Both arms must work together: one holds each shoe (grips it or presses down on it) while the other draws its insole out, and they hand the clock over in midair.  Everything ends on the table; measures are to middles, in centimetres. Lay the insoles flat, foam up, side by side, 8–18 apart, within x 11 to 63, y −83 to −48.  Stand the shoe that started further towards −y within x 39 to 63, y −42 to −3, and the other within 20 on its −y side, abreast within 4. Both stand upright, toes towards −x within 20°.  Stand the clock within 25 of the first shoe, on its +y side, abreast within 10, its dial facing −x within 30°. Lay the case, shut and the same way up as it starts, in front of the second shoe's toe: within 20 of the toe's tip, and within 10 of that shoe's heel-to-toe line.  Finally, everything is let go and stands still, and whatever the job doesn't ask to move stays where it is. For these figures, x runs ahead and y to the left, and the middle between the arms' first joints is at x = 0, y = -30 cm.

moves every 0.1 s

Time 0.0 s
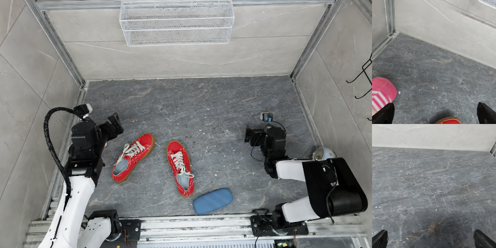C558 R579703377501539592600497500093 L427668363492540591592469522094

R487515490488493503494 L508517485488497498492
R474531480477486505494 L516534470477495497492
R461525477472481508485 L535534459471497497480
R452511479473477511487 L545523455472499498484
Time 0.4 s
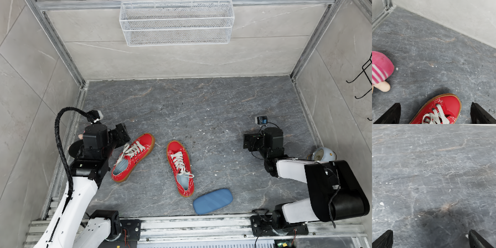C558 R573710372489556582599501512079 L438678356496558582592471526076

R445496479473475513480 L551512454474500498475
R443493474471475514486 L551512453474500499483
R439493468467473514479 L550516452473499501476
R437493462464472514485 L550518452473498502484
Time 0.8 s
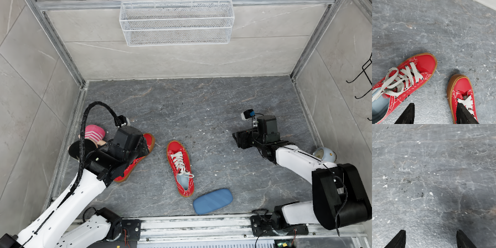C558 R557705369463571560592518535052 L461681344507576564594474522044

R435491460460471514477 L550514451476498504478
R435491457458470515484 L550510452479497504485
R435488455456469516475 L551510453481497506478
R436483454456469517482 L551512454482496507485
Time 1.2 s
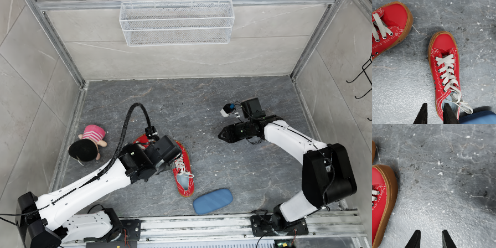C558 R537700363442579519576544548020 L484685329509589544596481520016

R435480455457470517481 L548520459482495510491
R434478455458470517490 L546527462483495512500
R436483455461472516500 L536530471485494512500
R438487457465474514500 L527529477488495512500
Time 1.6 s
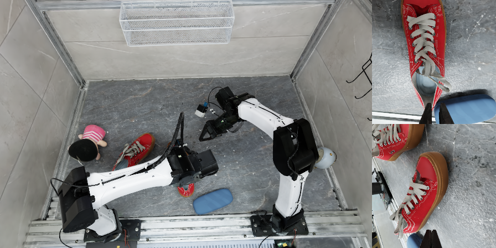C558 R514697357433569474553570548002 L503694319500596530597493522011

R448494463472479511500 L511516486492495509500
R456497471479483509500 L500505492496497506500
R475495479485490506500 L493497495498498504500
R490492486490495504500 L492496496498499504500
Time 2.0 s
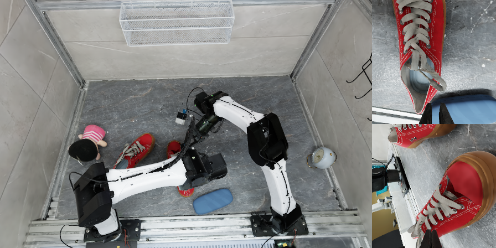C558 R500699351436559451540580545002 L506698318496597525597497525011

R499490489492498503500 L493496496498499504500
R501491493494499502500 L493496497499499504500
R500491495495500502500 L494497497499499503500
R500492496495500502500 L495499498
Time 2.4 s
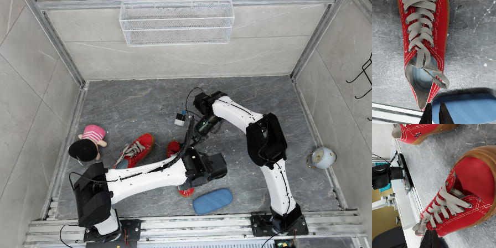C558 R500698349436557449538582543002 L505697317494597524597499526011

R500495497495500502500 L496500498
R500497498496500501500
hold
R501502499
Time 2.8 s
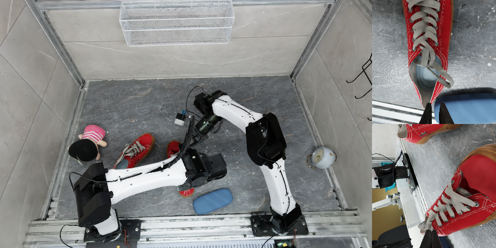C558 R500697348435554447537584540002 L504697317493597524597501526011

hold
hold
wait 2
R492505504503502501500 L502504501497502498500
R485509507504503502500 L504508502494505496500
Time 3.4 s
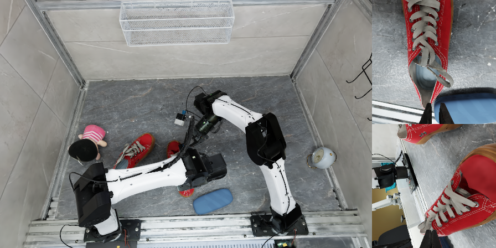C558 R500697349434554448537584540002 L504697316494597523597500525011

R480515502503503502500 L501513506492504495500
R479519496 L496518510491504496500
R481522490 L492522512492502497500
R484522490499500499500 L494524511493502497500
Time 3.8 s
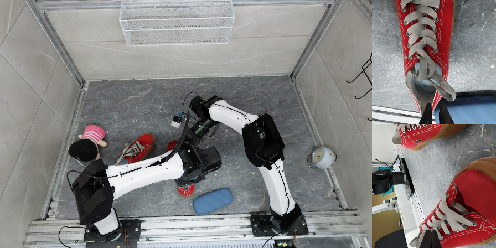C558 R495702348433555449537583541002 L503701320497599516597499525011

R491521495 L497526508495502497500
R496522499 L498529506497502498500
R501524500 L499531504498502499500
R503525500 L499531503
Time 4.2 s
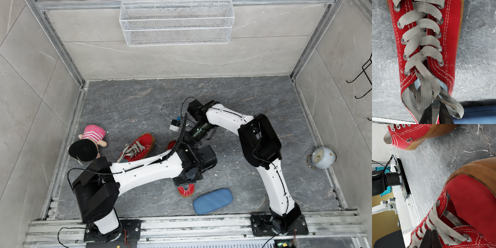C558 R494708348434555449538583540002 L501708321498599513597499524011

R505525501 L499528502499501500510
R506524502 L499529500498501500510
R507525504 L500532499498501499514
R509530505 L502536499498501499509
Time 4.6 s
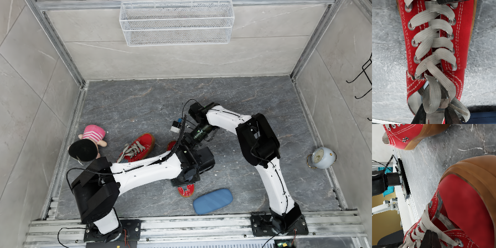C558 R494710348432551447535586537001 L499709320495599514597502524025

R511535505502500496500 L504536499498501499513
R513540505503499495500 L506537499497501499509
R514542505504499493500 L507537500497501499514
R515545505505499491500 L509537500497501498510
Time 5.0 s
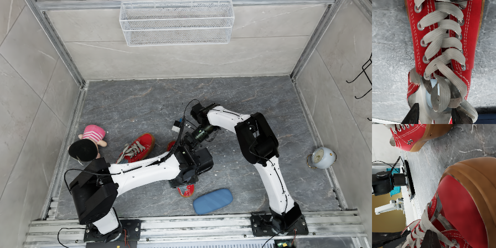C558 R495711349428544446530590533001 L497709320493599514597503524040

R515544505506499489500 L512536501497501497514
R514544504507499488500 L515536502497501495510
R514544504507498487500 L518537503498501494507
R514544504508498487500 L521538503498501492500
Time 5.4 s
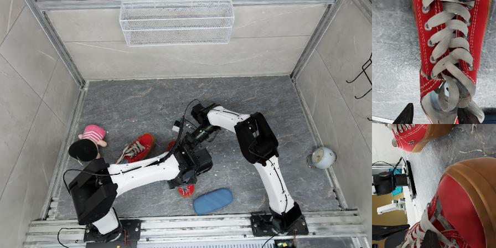C558 R495711349427542446529590532001 L495709320491599514597505524051

R514544504508498487500 L521541502498501493500
R514544504508498487500 L521543502498501493500
R514543504508498487500 L521544502498501493500
R514543504508498487500 L520547501497501493500
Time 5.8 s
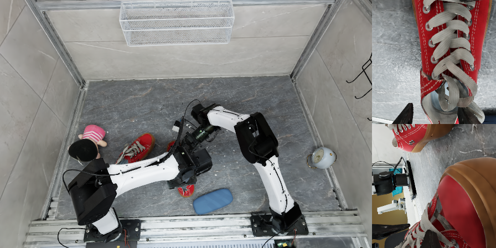C558 R495711349427542446529590532001 L495710320491599514597505524051

R514543504508498487500 L519549500497501494500
R514543504508498487500 L519549500497501494500
R514543504508498487500 L519548500497501494494
R514543504508499487500 L520548500497501494494
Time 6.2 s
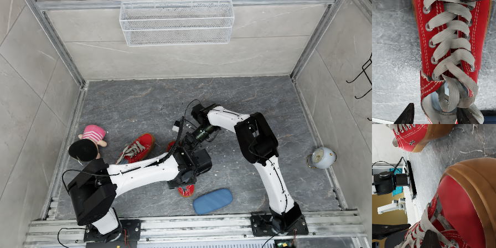C558 R495711349427542446528591531001 L495710320492599514597505524048

R514543504508499486500 L519548499496501494488
R514545503508498486500 L516543498496501495488
R514545503508498486500 L513515500499501494488
R514544503508498486500 L512507501500501493488
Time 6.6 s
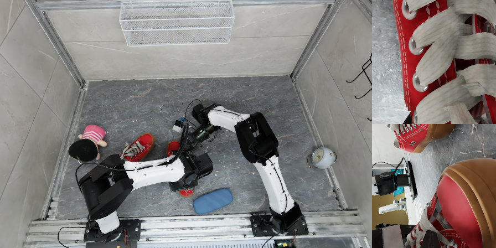C558 R495711349427541446528591531001 L496720319489599511597508525033

R514544503508498485500 L513509501500501493488
R513544503508498485500 L515509502500501492488
R514544503508498485500 L517509502500502491488
R514544503508498486500 L519509502500502491488
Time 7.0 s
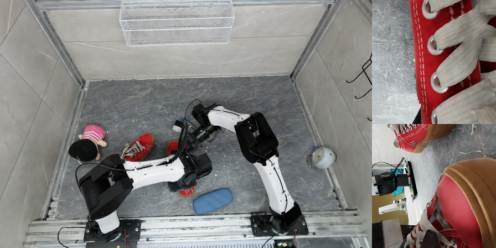C558 R495711349427541446528591531001 L494720319487599510596510528019

R513544503508498486500 L520509503501504491489
R513544503508498485500 L523509504501505490491
R514544503508498485500 L524509504501506489492
R514544503508498485500 L525509504501508489492
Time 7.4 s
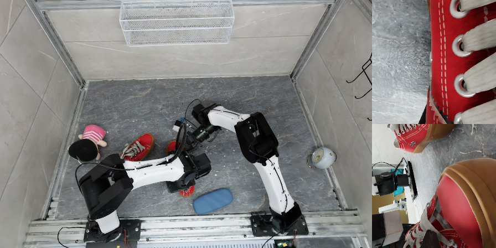C558 R495711349427541446528591531001 L492720318485598508594512533011

R513544503508498485500 L527508505502510489494
R513544503509498486500 L529508506503511488495
R513544503509498486500 L530508506502513488495
R513544503509498486500 L530508506502513488495
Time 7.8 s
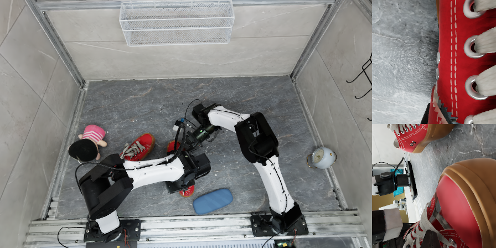C558 R495711349427541446528591531001 L492720318484598508593512535008

R513544503508498486500 L530508506502514488504
R513544503508498486500 L530508506502514488500
R513544503508498486500 L530508506502514488500
R513544503509498486500 L530508506502514488500
R513544503509498486500 L530508506502514488500
R513544503508498486500 L530508506502514488500
R513544503509498486500 L530508506502514488500
R513544503509498486500 L530508506502514488500
R513544503508498486500 L530508506502514488506
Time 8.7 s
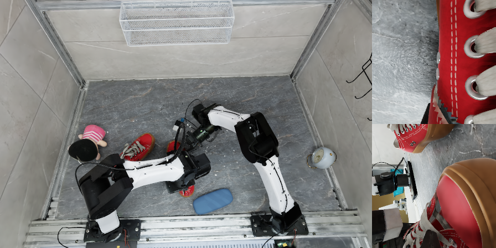C558 R495711349427541446528591531001 L492720318484598508593512535008

R513544503508498486500 L530508506502514488500
R513544503509498486500 L530508506502514488500
R513544503509498486500 L530508506502514488500
R513544503509498486500 L530508506502514488500
R513544503509498486500 L527507505502514489514
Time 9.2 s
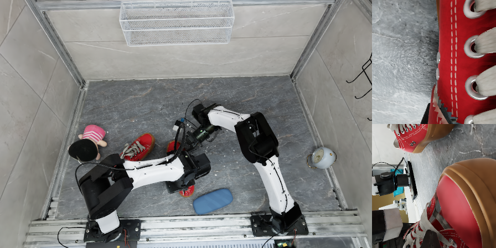C558 R495711349426541446528591531001 L492720318485599508593512534011

R513544503508498486500 L525507504501514490500
R513545503509498486500 L520502502500511492500
R513545502509497485500 L512497500499506495493
R513545503509498485500 L511487501499505495494
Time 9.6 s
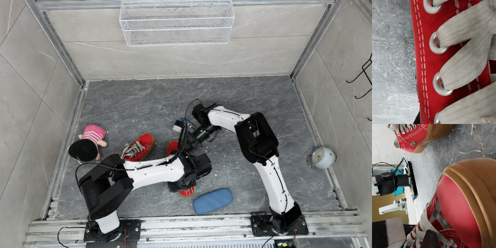C558 R495711349426541446528591530001 L494720318487599508596510527018

R513545503509498485500 L512478502500504495495
R513544502508498485500 L515469504500504493500
R513544501507498485500 L514462505501504493500
R512538498506498484500 L512457507502503493500
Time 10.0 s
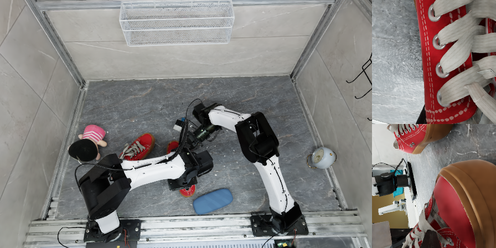C558 R496711350426542447529591531001 L495715318487599507596511526015

R510532495505498484500 L509454509504502494500
R507519492504498484500 L508453507508501494500
R504506490504498485500 L503455504511500497500
R502493486505497485500 L501464494512502500495
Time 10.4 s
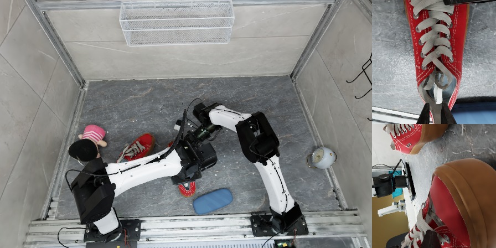C558 R496711350427544447532589531001 L500701320494599515597502525014

R500500500500500500500 L500500500500500500495
R500500500500500500500 L500500500500500500500
L498503504
L499502501
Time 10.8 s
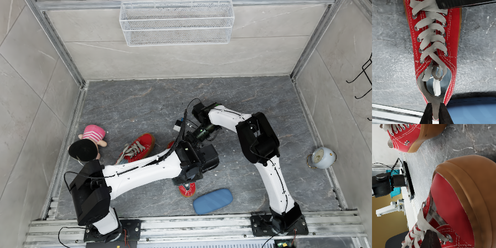C558 R496711349428546447534589531001 L501699320495599516597501525010

L499502500
L499502500
L499502500
L499502501
L499502501
L499502500
L499502500
L499502500
L499502500
hold
R500501501 L503506499499500498500
R500502502 L506510499498500496500
R501505502503500499500 L507515498497500496500
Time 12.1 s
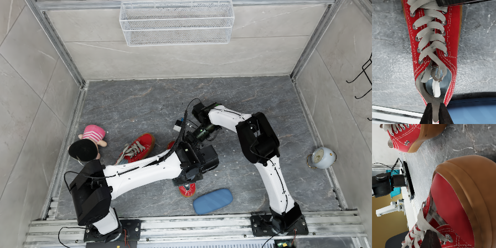C558 R496711349428546447534589531001 L501701319496599516597500524010

R501508502503499498500 L507518498496500496500
R503513502504499497500 L506522499496500497500
R504518503505498496500 L504524499497500498500
R505524503506498495500 L503523500498500498505
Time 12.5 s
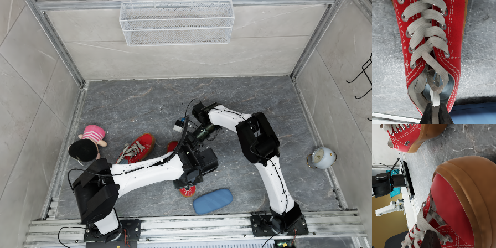C558 R496711350428546447533589532001 L502708318496599512597500524011

R506529503507498494500 L502521501499499498505
R508534503507498493500 L502517502499499498513
R509538503507497492500 L502516503499499499511
R509541502507497491500 L502514503499499499515
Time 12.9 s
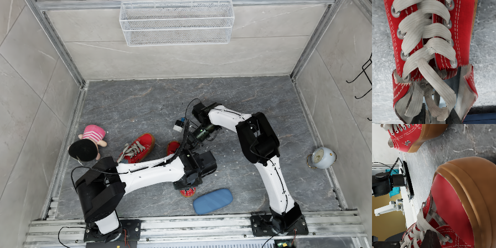C558 R496711350428545447532589533001 L501714319497599512597501524026

R510543502507497491500 L501514501499500499510
R510543502506498490500 L500512501499500500513
R510543502506498490500 L500511501499500500508
R510542502506498490500 L500510502499499500511
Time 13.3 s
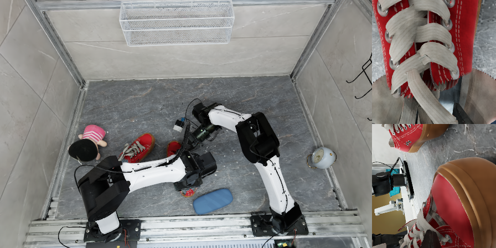C558 R496711350428545447531589533001 L502716319497599512597501524042

R510542502506498489500 L498509502499499500508
R510542502506498489500 L498508502499499500509
R510543502506498489500 L499507502499499499506
R510542502506498489500 L500508502
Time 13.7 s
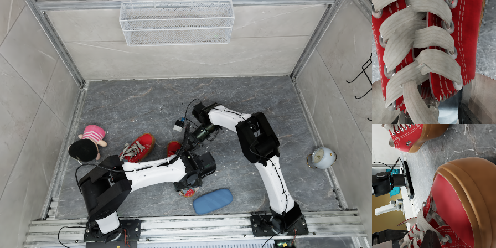C558 R496711350428545447531589533001 L502718319497599512597500524052

R510542502506498489500 L501509502
R510542502506498489500 L500511501
R510542502506498489500 L500513500
R510542502506498489500 L499513500
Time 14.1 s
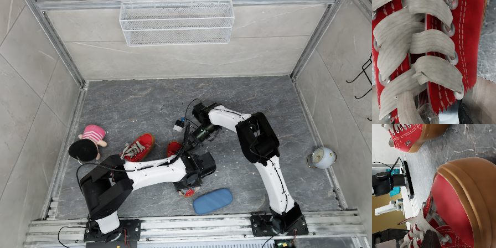C558 R496711350428545447531589533001 L502719320497599512597500524053

R510542502506498489500 L497515499
R510542502506498489500 L496517498498499501500
R510542502506498489500 L495517498
R510542502507498490500 L495517498498499502494
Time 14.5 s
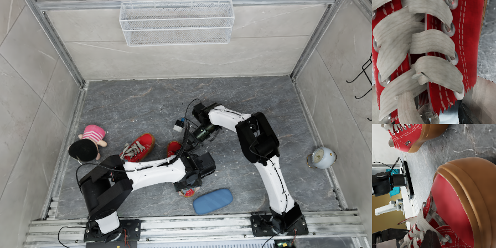C558 R496711350428545447531589533001 L502719320498599512597499524051

R510542503507498490500 L495517498498499502494
R510542503507498489500 L496515498498499502488
R511542503507498489500 L497509498498499501488
R510542503507498489500 L498508498498499501488
